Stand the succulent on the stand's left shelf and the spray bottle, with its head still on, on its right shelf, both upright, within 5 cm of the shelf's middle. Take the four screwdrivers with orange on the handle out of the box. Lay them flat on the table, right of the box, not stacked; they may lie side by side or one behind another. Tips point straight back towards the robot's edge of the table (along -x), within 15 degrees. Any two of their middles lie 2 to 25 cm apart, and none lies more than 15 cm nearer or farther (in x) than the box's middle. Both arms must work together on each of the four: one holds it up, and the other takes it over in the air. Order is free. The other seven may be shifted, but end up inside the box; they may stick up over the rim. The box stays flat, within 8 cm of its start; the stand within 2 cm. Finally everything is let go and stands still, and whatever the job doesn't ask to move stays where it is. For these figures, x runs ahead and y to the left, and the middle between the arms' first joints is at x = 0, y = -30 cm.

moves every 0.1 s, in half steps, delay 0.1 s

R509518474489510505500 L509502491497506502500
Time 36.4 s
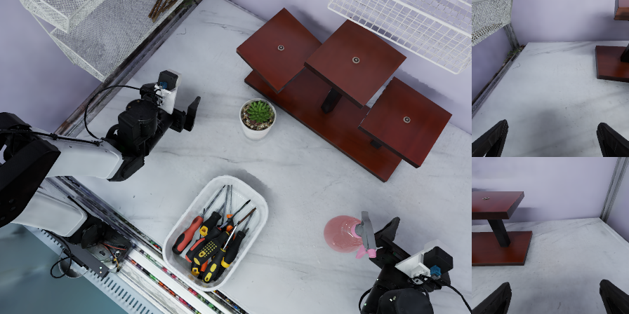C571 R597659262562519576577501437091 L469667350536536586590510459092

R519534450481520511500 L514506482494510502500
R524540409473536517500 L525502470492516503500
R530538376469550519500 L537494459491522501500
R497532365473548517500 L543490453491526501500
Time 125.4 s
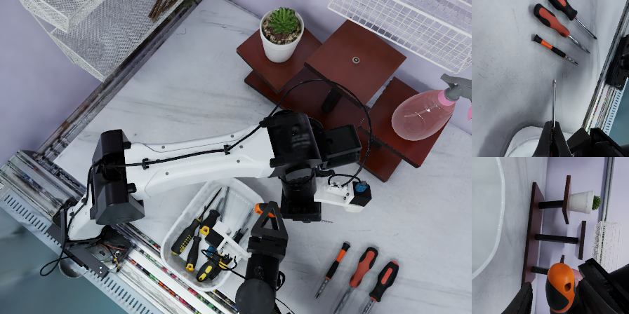C571 R521650274519518597500402518046 L538652268528586456482460410002

R503492505
R502494503
hold
hold
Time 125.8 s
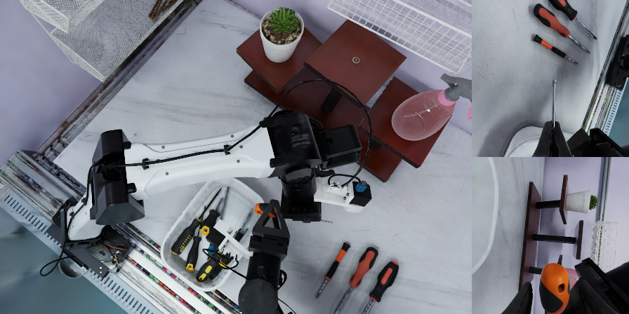C571 R521649274518516597500401516046 L538652268528586456482460410002

hold
R500502500499502498460
R500502500500502500460
R500500500500502500474
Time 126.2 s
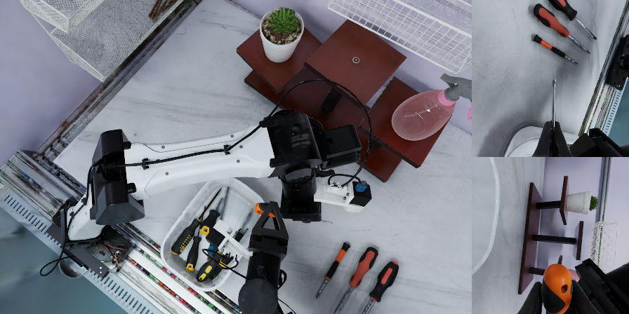C571 R521649275518516597499401517025 L538652268527586456482460410003

R500498500500502500475
R500498500500502500475
R502498499500502500475
hold
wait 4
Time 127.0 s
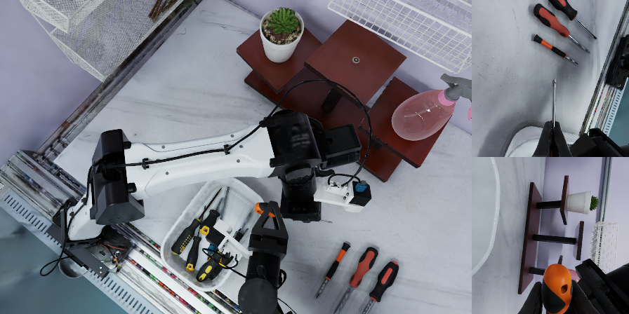C571 R521650275519517597499401517025 L538652268528585456482460410003

hold
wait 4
L499500498501500502515
L497500500501500502515
L499498498501500502512
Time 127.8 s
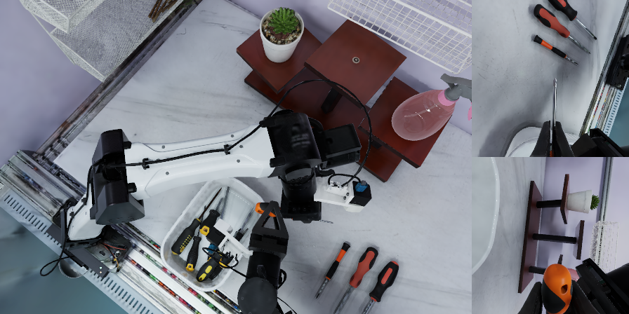C571 R522649275520516597499401517025 L538652268527586456482460410016

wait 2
L503496500
L502474513497494485500
L501450526498490472500
R518524480486514505490 L471444552512470479500
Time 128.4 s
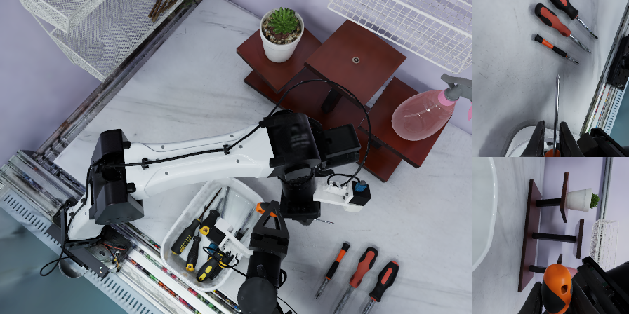C571 R522649275520517597499401517025 L537651268530585457482460410016

R541548461473530507490 L450440582527450490500
R565560437462550522490 L438452596540436504500
R583564419455566537490 L434470603545426515500
R581562418458574554490 L435484595545424519500
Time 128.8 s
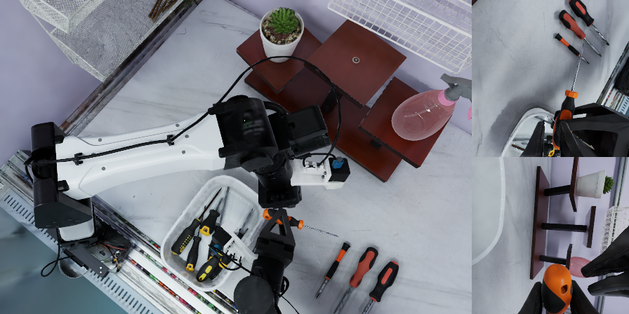C571 R528652269533530590515405526025 L527642279539590479505475403017

R580566416459580563490 L428490592543422523500
R573576424458584569490 L426486586538424519500
R566578431456588573490 L425478580536426513500
R553584443457588577490 L408472577525436504500
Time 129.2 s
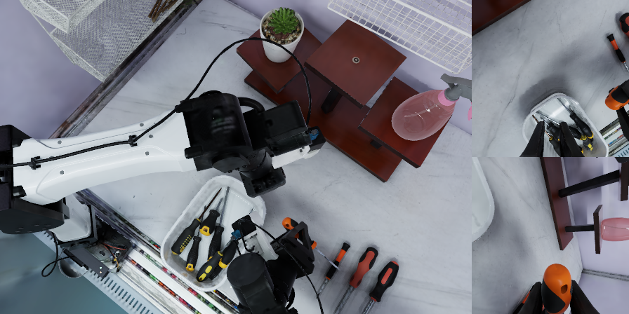C571 R537654264547554569558422522025 L516640291531595509540496409017

R541588447456586580490 L392468579515444494500
R536590447455584581490 L380464587512450486500
R530586449455582581490 L379460593513452481500
R524580454455580581490 L416500569513466484500
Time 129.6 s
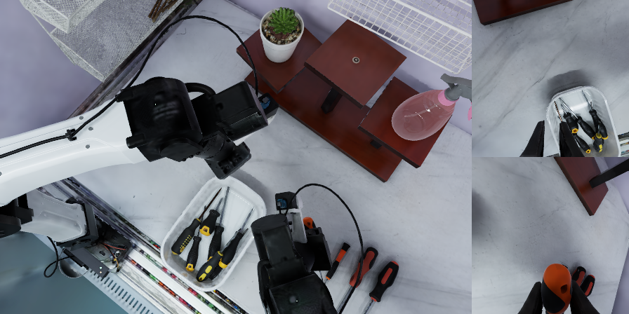C571 R545662263543581540589455497025 L496635302528593523564500423017

R516578454455578581490 L449542546510478486500
R514574458455576581490 L481564521505488494500
R514572461456574580490 L496558512503494498500
R509570464461562567490 L512522514505496494500
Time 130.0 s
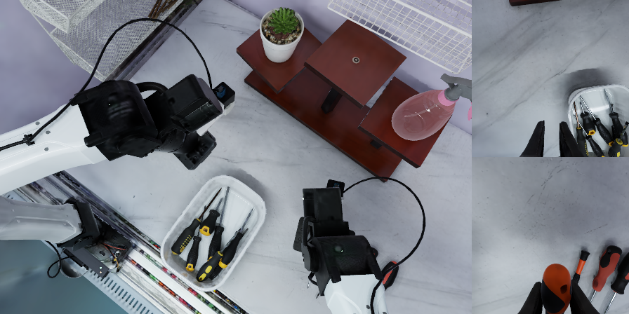C571 R553670263519597516592488462025 L486644305525593526570501428017

R505568465467550553490 L513500515507496490500
R494568470475528535490 L513492515507496490500
R493566476482514520490 L509494513506496491500
R488562476485504513490 L508496511505496494500
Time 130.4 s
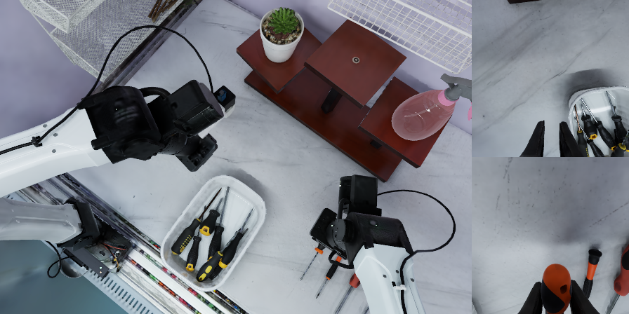C571 R556678263504600507583501444025 L487644306527593527570500428017

R489566471483502510490 L508496511505496494500
R489560461480500509490 L505498511504496495500
R490552458479500508490 L503498508
R491540460480500507490 L501498504
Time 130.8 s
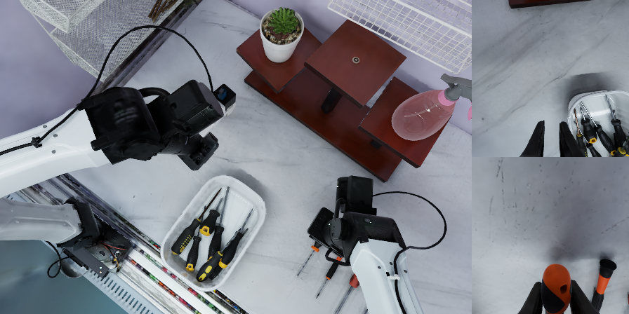C571 R555682263503600507582502443025 L488644307528592529571500429017

R492534461480500507490
R491534460480500507490
R492534457479500508490
R492534457479500508490
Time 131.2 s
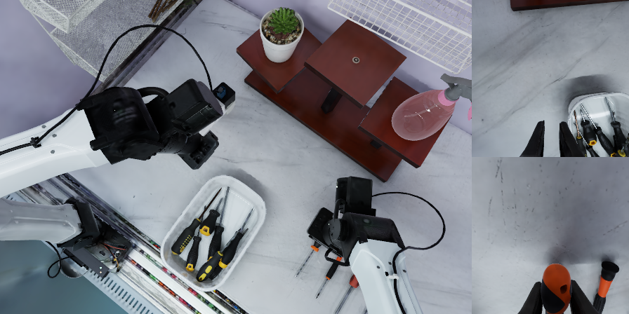C571 R555683264503600508582502443025 L488644307529591529571500430017

R492534457479500508490
R492528461480500507490
R493514473486498505490
R496504483492498503490
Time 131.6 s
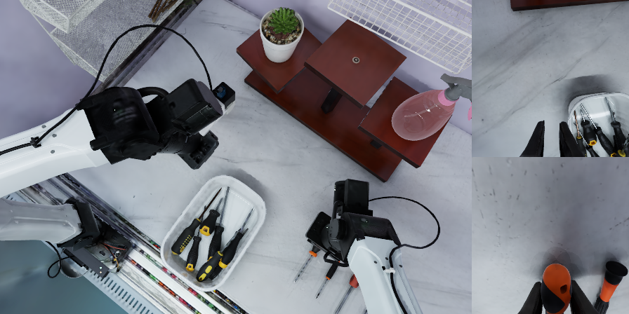C571 R555687260500600501582500443025 L488644307529591529571500430017

R499500491
R499500496
hold
hold
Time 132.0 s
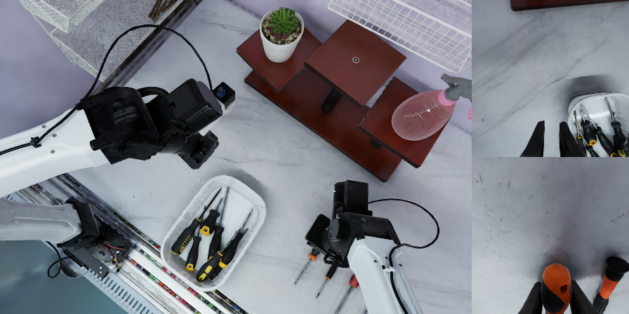C571 R554687259500600499582500443025 L488644307529591529571500430017

hold
hold
R501500502502500499516
R501498502502500499516
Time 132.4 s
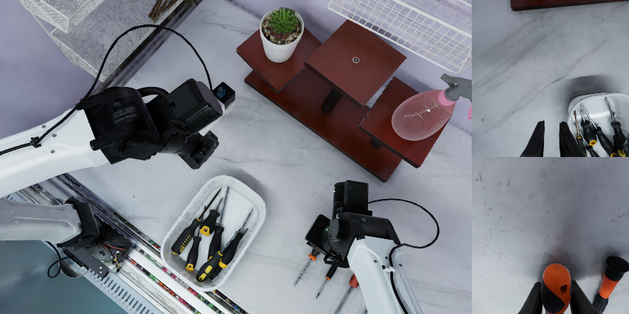C571 R554687259499600499582500443026 L488644307529591529571500430017

R501498502502500499515
R501498504
hold
hold
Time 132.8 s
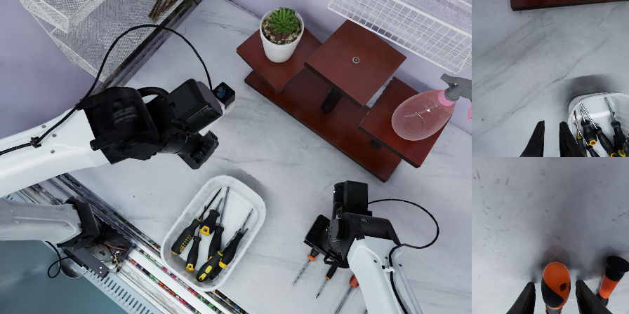C571 R554687258499600499582500443040 L488644307529591529571500430017

R498474494498500501500
R497448485494500502500
R506402491499500496500
R516358506512500489500
R525344519526500484500
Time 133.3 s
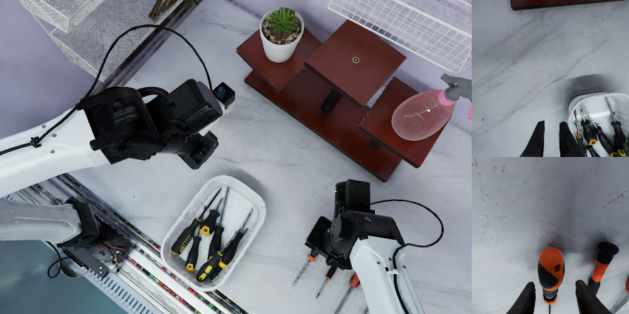C571 R555678258500600498582499443040 L488644307529591529571500430017

R530352518528500480500
R526396509520500483500
R522428507514500488500
R516460501507500493500
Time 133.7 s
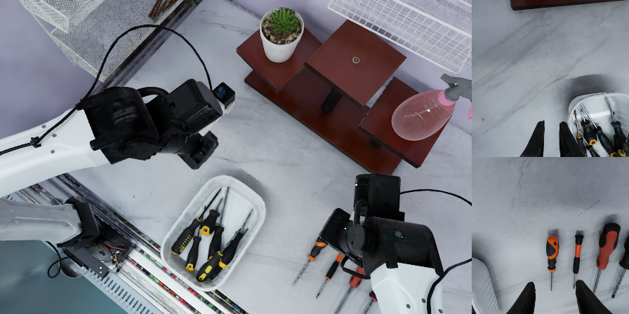C571 R557660261506599511583501444040 L488644307529591529571500430017

R511470502505500494500
R511474505507502493500
R510474507508502494500
R509474509508502494500
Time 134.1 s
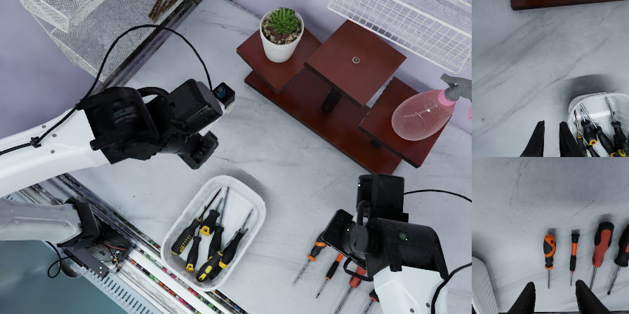C571 R558660260507599510583500444040 L488644307529591529571500430017

R509474509508500494500
R507476507507500495500
R506484505505500497500
R503494500
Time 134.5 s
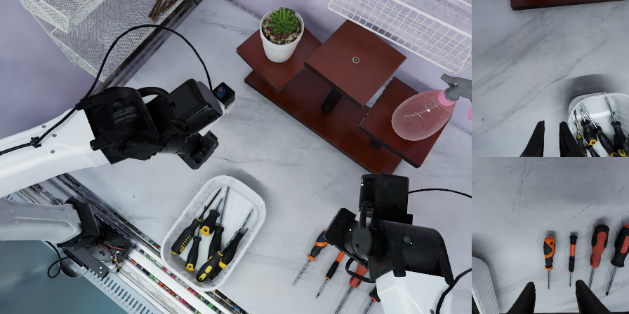C571 R559657261509599514582500443040 L488644307529591529571500430017

R500500500
hold
hold
hold
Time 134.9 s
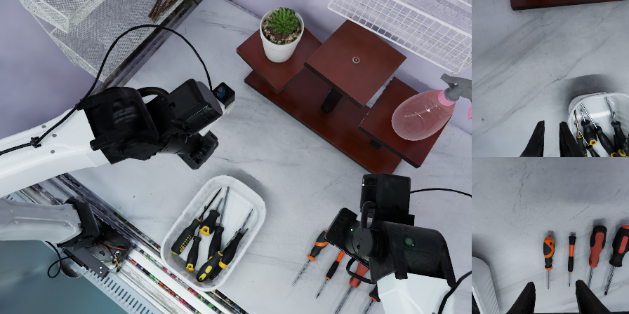C571 R559657261509599513582500443040 L488644307529591529571500430017

hold
hold
hold
hold
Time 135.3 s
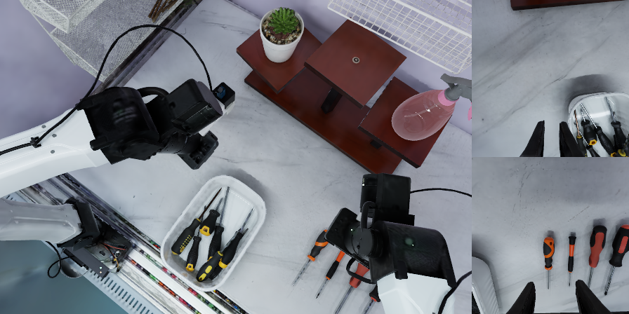C571 R559657261509599513582500443040 L488644307529591529571500430017

hold
hold
hold
hold
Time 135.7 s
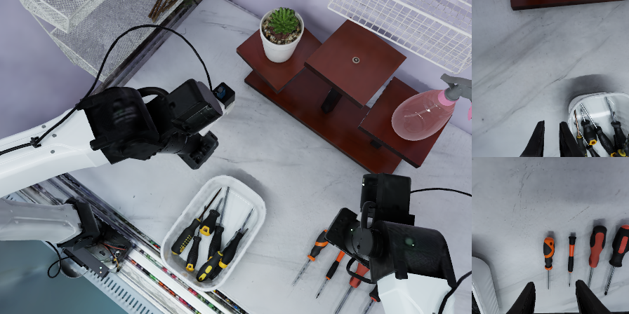C571 R559657261509599513582500443040 L488644307529591529571500430017

hold
hold
hold
hold
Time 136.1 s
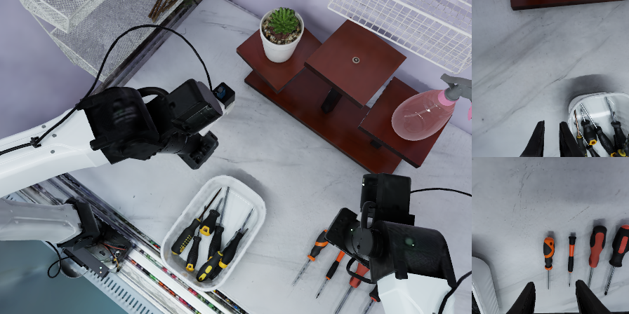C571 R559657261509599513582500443040 L488644307529591529571500430017

done
